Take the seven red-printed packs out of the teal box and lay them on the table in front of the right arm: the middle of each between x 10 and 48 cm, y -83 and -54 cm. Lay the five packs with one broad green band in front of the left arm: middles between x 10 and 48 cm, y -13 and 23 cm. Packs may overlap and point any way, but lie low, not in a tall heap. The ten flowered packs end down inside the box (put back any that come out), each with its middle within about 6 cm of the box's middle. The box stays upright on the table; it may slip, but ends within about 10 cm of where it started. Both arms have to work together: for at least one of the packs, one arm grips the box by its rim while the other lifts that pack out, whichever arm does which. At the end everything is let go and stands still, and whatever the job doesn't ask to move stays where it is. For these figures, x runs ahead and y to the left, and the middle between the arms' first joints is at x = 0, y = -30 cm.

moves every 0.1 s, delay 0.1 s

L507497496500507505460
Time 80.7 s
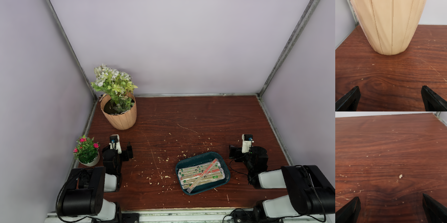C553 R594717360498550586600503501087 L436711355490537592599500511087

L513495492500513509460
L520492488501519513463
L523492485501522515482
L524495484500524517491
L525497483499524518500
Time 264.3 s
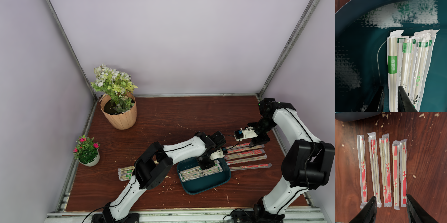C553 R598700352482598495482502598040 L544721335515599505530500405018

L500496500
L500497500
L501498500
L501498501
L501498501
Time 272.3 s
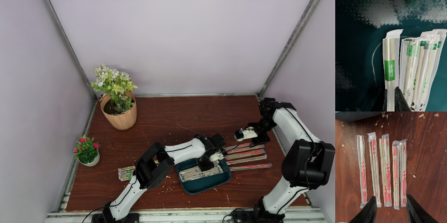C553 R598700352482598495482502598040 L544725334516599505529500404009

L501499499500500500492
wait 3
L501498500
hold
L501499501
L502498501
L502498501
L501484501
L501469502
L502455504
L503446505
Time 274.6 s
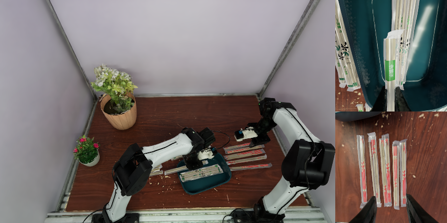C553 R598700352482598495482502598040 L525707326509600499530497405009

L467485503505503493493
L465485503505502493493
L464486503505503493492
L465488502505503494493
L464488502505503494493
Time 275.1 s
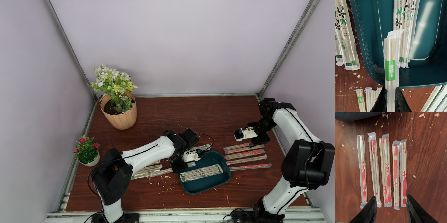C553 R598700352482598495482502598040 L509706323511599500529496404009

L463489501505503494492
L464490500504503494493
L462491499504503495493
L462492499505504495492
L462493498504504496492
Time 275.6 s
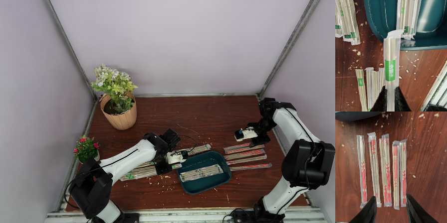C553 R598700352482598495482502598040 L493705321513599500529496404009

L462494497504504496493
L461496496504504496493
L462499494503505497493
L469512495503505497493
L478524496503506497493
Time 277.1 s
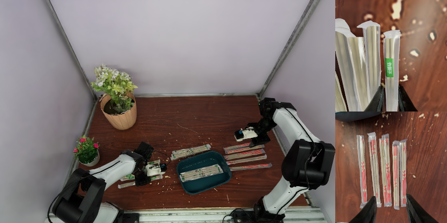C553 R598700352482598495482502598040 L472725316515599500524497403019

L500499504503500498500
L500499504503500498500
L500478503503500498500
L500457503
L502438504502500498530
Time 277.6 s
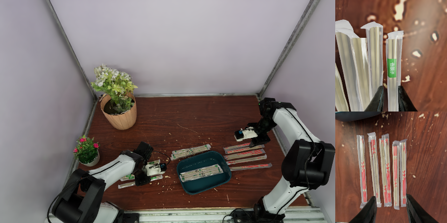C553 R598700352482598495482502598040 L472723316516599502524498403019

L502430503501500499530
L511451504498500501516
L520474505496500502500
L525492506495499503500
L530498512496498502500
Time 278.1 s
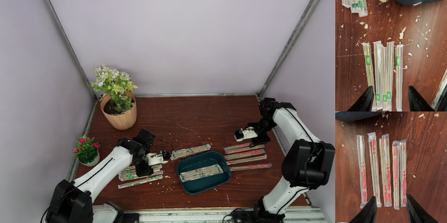C553 R598700352482598495482502598040 L478704321518598505522501402048

L534496520499496501500
L535494524501496500500
L537494525502496500500
L537495526502496500500
L536495526502496500500
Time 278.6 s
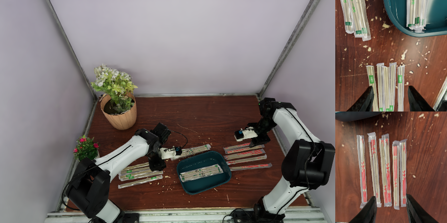C553 R598700352482598495482502598040 L491705328517599500522497402048

L537495527503497500500
L537496526503497501500
L535496524502497501500
L535497524502497502500
L534497523501497502500
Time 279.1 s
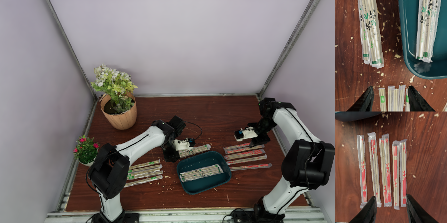C553 R598700352482598495482502598040 L506704338518598502522497403048

L533497522501497502500
L533498521501497502500
L533499521501497503500
L532499520500497503500
L529510518500497503500
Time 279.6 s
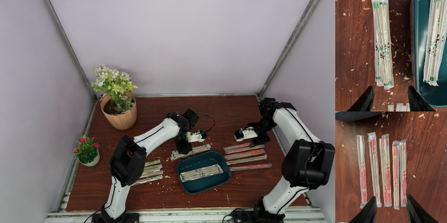C553 R598700352482598495482502598040 L521704349519598503523498403048

L523519513500497504500
L517524510499497504500
L510525506500498504500
L505521504501498502500
L503517503502498501500
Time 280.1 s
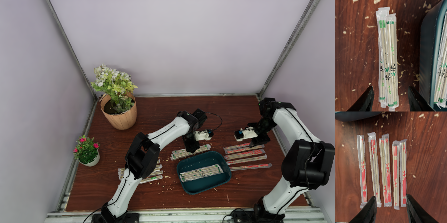C553 R598700352482598495482502598040 L528712353517598501524497403048

L502517503502498501500
L502516503502498501500
L502515503502498501500
L502515502
L501516502
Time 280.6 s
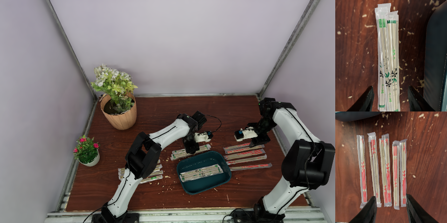C553 R598700352482598495482502598040 L529716353518598502524497403048

L501516502
L501516501
L501513501
L501510501
L500508501
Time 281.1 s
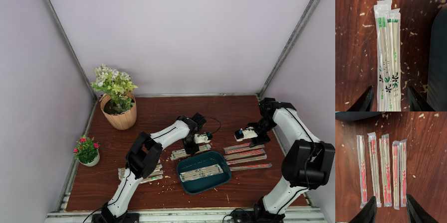C553 R598700352482598495482502598040 L529719354518598502525497403048

L500507501
L500508500
L499508500501499503500
L500507500
L500504500
hold
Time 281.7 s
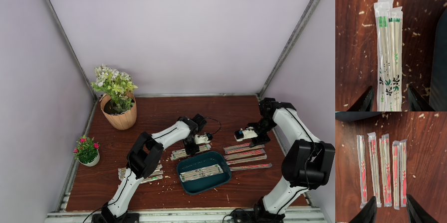C553 R598700352482598495482502598040 L529721354517599503525498403048

hold
hold
hold
hold
hold
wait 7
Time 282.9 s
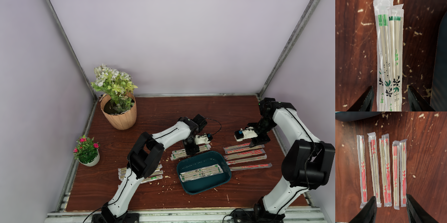C553 R598700352482598495482502598040 L529721354516599503526499403048

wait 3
L500502500
L500505500
L500507500
L500509500
L500511500
L499514499
L498516498
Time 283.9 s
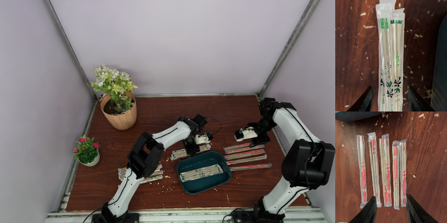C553 R598700352482598495482502598040 L530721355517599504526500403048

L497517497
L497515497
L497512497
L498510498
L498509498
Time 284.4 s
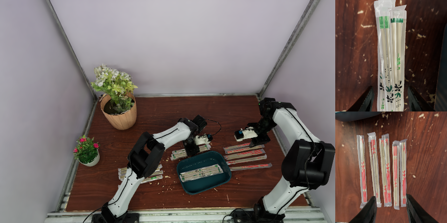C553 R598700352482598495482502598040 L530723355517599504526500403048

L497509497
L497509497
L497508497
L499505499
L500502500
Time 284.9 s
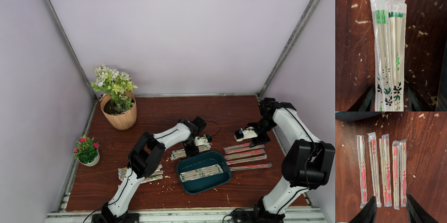C553 R598700352482598495482502598040 L529725354516599503526499403048

hold
hold
hold
hold
L500499500500500500460
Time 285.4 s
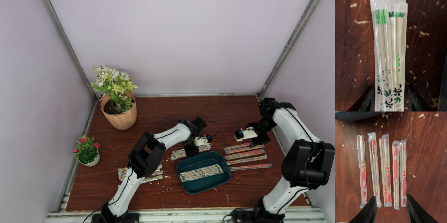C553 R598700352482598495482502598040 L529725354516599503526499403048

L500499500500500500460
L500499500500500500472
L499499500500500500483
L500500499500500500483
L500500500500500500483
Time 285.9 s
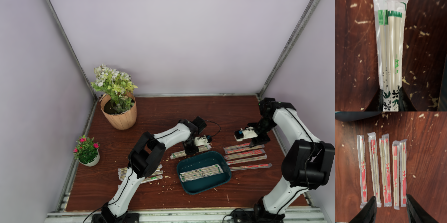C553 R598700352482598495482502598040 L529725354516599503526499403018

L500500499
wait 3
L499488500
L499477500
L500465500
L501454501
L503447503
L502445502
L501443500
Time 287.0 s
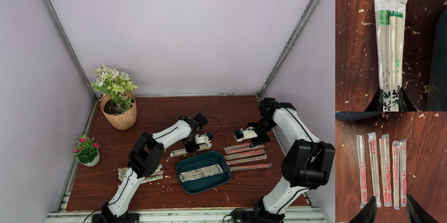C553 R598700352482598495482502598040 L529718354514599502526498403018

L500442500
L504454486
L507468471
L510480459500499499490
L513483455
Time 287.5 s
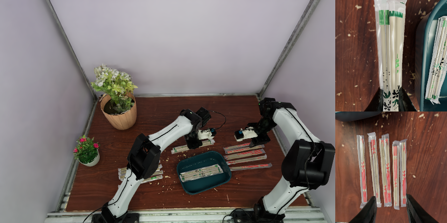C553 R598700352482598495482502598040 L531707350514599501525498403018

L515483461503497497490
L516482466505496496490
L516482468505496496490
L517482469505496495490
L516482471505496495490
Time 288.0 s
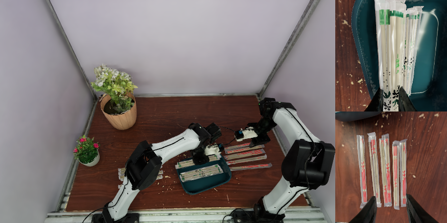C553 R598700352482598495482502598040 L536708331512599499524496403018

L514482475505495495490
L513482481505495495490
L509482491505496495490
L508483494504496496490
L507483495504497496490
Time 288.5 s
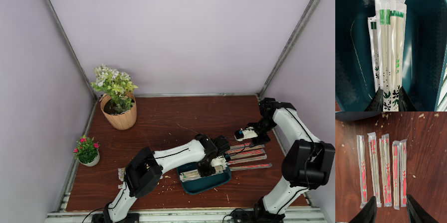C553 R598700352482598495482502598040 L540708320513599499525496403018

L507483494504497496490
L507483493504498496490
L506483494504498496490
L506482495504498496490
L506481495504498496490
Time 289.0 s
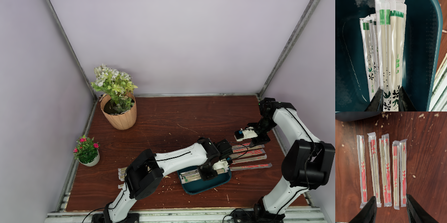C553 R598700352482598495482502598040 L542708317512599500527496404018

L506481496504498496490
L504482498504498496490
L503481501504499496490
L503482503504499495490
L503482503504499495490
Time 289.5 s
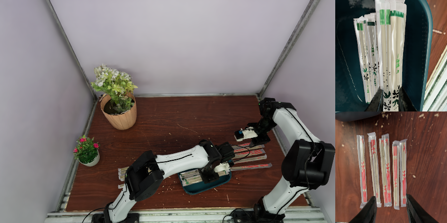C553 R598700352482598495482502598040 L543708314512599500527496404018

L503482503504499496490
L503481504504499496490
L503483503504499496490
L503488502503499497490
L503493501
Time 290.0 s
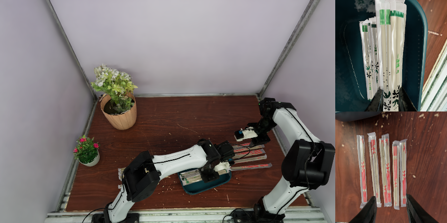C553 R598700352482598495482502598040 L543705315515599502528498404018

L502499501
L502501501
L502501501
L502501501
L502501501
L502501501
L501502501
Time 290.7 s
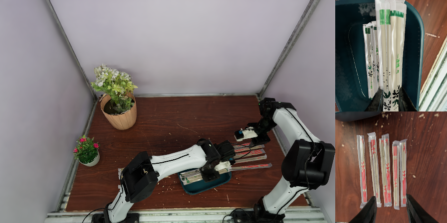C553 R598700352482598495482502598040 L543703315516599504528499404018

L500503500
L500504500
L499504500
L499504500
L499504500
L499504500
L499504500
L499503500
L499503500
L499503500
L499502500
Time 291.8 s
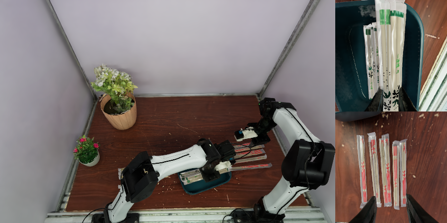C553 R598700352482598495482502598040 L544703315516599504528499404018

hold
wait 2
L499512500
L499524500
L499535499
L499536499
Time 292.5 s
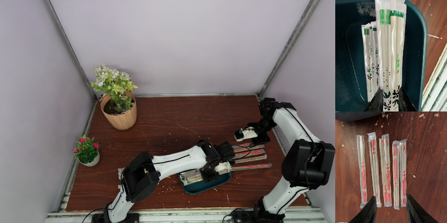C553 R598700352482598495482502598040 L543707315516599504528499404018

L502527501
L503521502
L504516502
L502516501
L501516500
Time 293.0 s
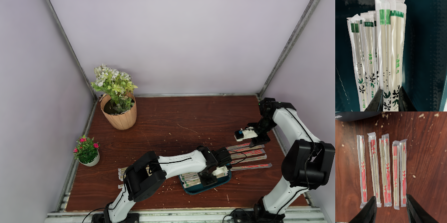C553 R598700352482598495482502598040 L543717315516599504528499404018

L500514500
L499512500
L499511500
L498512499
L498512499
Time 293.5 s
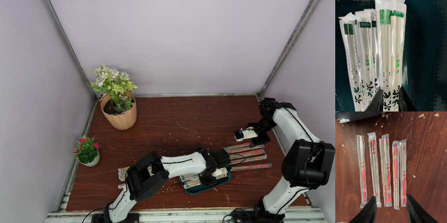C553 R598700352482598495482502598040 L544721315517599504528499404018

L497510499
L498506499
L497504499500501501514
L498503499500501501509
L497504499500500501507
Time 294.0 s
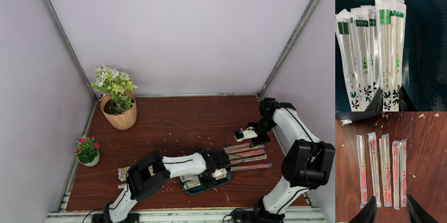C553 R598700352482598495482502598040 L544722315517599504528499404024

L497503499
L497503499
L498501499
hold
hold
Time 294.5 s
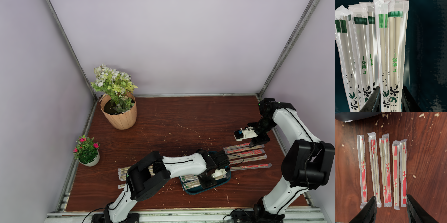C553 R598700352482598495482502598040 L544723315516599504528499404027

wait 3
L500479500
L500458500
L501438501
L503423502
L487430505500500497513
L470442507500500498513
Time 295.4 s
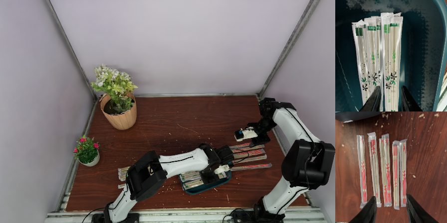C553 R598700352482598495482502598040 L545711316515599504528499404030

L464457506500501499508
L458472510
L458482510
L459486509
L461483511500502497500
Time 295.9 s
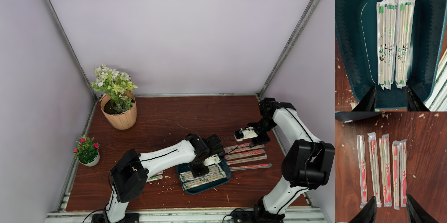C553 R598700352482598495482502598040 L530701320513599504530500405039

L463481512500503496500
L465481511501503495500
L465483511501503495500
L465484510500504495500
L468485510501504495500
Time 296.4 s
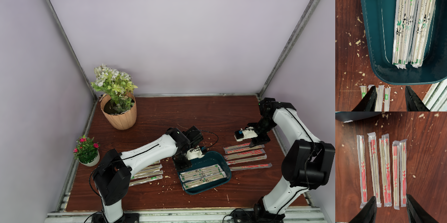C553 R598700352482598495482502598040 L513700325511599503531500405039

L479485506501504495500
L483486503501504495500
L486487502500504495500
L485488501500503495500
L486487502500502496500
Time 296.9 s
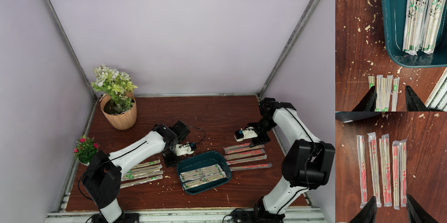C553 R598700352482598495482502598040 L503699329512599503530500405040

L489487500501503496500
L492487499501503496500
L493488498500503496500
L493488499500502496500
L493488498500502496500
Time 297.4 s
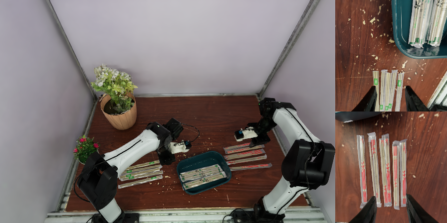C553 R598700352482598495482502598040 L498698331513599504529500404040

L494488497500501496500
L496488496500501496500
L499489496500501496500
L500489495500501496500
L501489495500501496500
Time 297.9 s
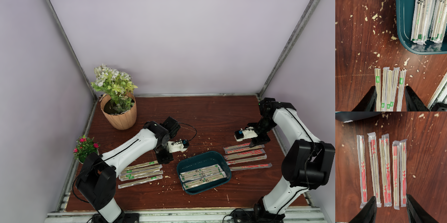C553 R598700352482598495482502598040 L496698331513599504529500404040

L500489495500501496500
L500489495500501496500
L500491496500501496500
L501494497
L501499498
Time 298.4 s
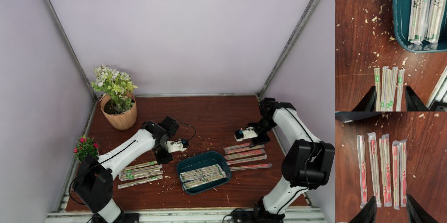C553 R598700352482598495482502598040 L496695330516599504528499404040

hold
hold
hold
hold
hold
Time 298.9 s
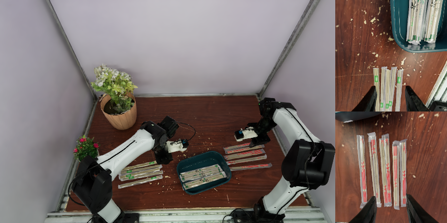C553 R598700352482598495482502598040 L496695330517599503528499404040

hold
hold
hold
hold
hold
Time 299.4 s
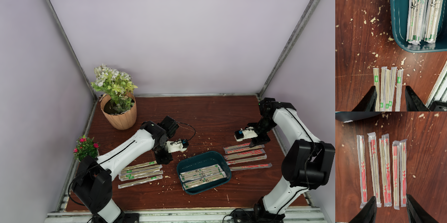C553 R598700352482598495482502598040 L496695330517599503528498404040

hold
hold
hold
hold
hold
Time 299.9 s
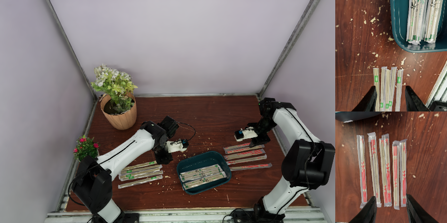C553 R598700352482598495482502598040 L496695330517599503528498404040

done
